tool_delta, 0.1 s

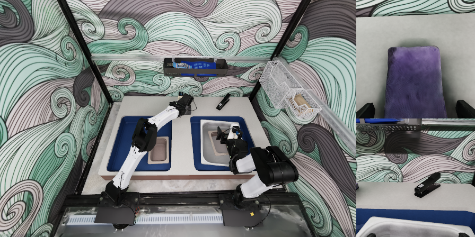R 304 697 502, -2 3 100, 100 -2 2, 92. L 29 746 700, -3 69 72, 100 2 2, 91. Camera 857, 2 77 63, 100 -2 0

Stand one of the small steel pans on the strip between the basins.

R500500500 L499481446489490492501
